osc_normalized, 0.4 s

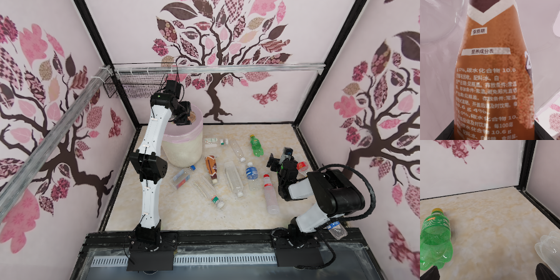R 369 -327 114, 94 -24 -24, -25 -97 -2, 89. L 502 154 296, 50 -34 -80, 85 -2 53, 59. Camera -153 53 868, 66 0 -75, -2 -100 -1

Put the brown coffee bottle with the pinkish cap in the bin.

[0.000, 0.000, 0.000, 0.000, 0.000, 0.000, -1.00, 0.027, 0.001, -0.306, 0.002, 0.132, -0.010, -0.20]
